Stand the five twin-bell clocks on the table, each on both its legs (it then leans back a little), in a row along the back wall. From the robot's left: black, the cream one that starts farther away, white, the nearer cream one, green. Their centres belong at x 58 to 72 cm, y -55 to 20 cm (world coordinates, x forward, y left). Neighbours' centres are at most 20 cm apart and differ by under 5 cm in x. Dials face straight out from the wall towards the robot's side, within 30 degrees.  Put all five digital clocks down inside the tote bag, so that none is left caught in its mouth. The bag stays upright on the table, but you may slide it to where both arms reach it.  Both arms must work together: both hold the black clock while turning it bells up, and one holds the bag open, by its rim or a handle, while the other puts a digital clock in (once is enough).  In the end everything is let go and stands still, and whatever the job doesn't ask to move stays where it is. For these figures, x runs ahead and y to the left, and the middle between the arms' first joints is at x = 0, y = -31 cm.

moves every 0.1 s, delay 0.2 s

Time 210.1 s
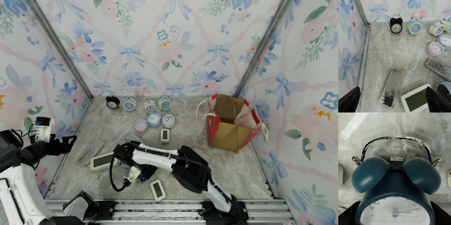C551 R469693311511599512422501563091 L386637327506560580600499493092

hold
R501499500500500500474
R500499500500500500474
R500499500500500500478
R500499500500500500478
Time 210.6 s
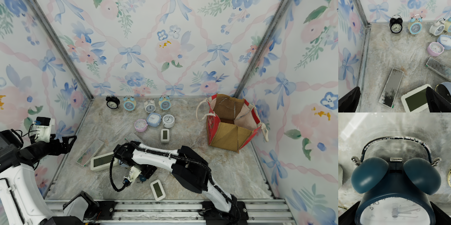C551 R469693311511599512422501563088 L386637327506560580600499493092

R500499500500500500478
R502496502
R503492503
R506481507
R510470511
R510454514501501500490
R508440517
R504430522504504505490
R504429523506507507490
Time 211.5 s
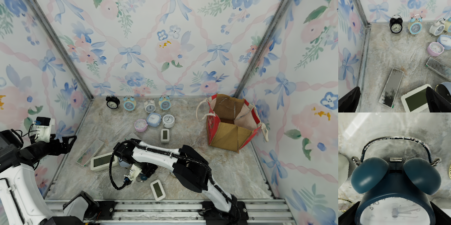C551 R470688312513599511423503563088 L386637327506560580600499493092

R505436528508512508490
R506442533509517509490
R505452539510521511490
R505463542511523511490
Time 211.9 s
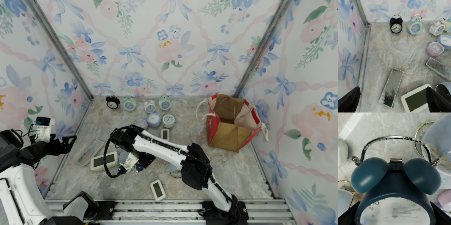C551 R467671320505599515427494569088 L386637327506560580600499493092

R505477545510524510490
R503484546511525510490
R500486549511525512490
R499486550512526513490
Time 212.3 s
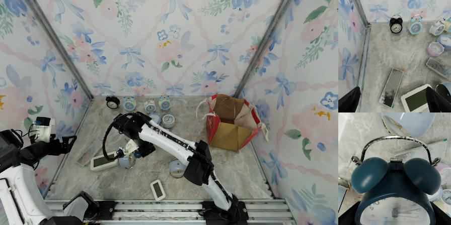C551 R468662331499598522445481581088 L386637327506560580600499493092

R498483553513526515490
R498481555514526517490
R499480556515526517490
R500479557515526518490
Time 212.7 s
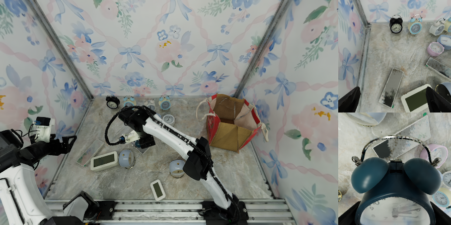C551 R470661343498596528467472590088 L386637327506560580600499493092

R501479557516526518490
R502478557516526518490
R504477558516526519490
R505478558516526519490
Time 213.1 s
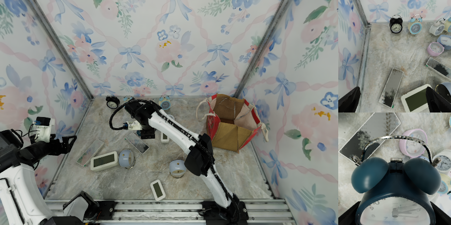C551 R472660356494593537494462592088 L386637327506560580600499493092

R507477558517526519490
R509476558517526519490
R511476557517525519490
R513477557517525519490
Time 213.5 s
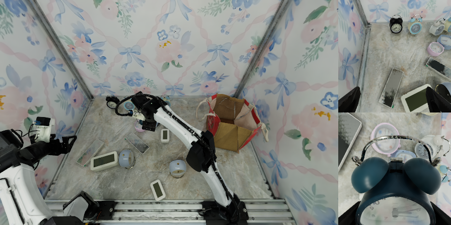C551 R475658369492588547520455587088 L386637327506560580600499493092

R516478557517526519490
R517477556518526520490
R519476556518526520490
R521475555519525520490
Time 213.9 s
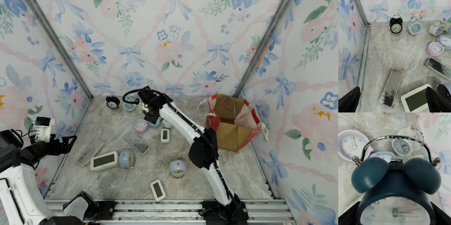C551 R480656381493583556545453576088 L386637327506560580600499493092

R523470555520525521490
R525469554521525521490
R527466553521525522490
R528463552522525522490
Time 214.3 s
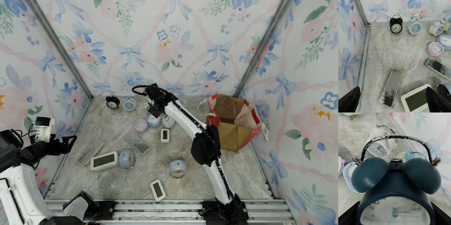C551 R488657393495577563566455560088 L386637327506560580600499493092

R530462551523525523490
R532463549523525522490
R534464547524525522490
R535460546525525522490
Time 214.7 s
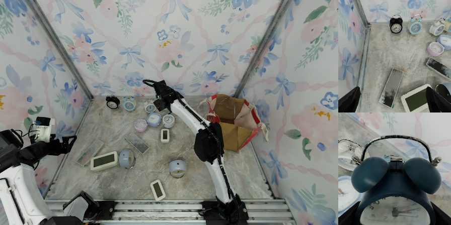C551 R496656404499570571584462539088 L386637327506560580600499493092

R537461545525524523490
R538461544526524523490
R536474541525522521490
R534486539524520519490
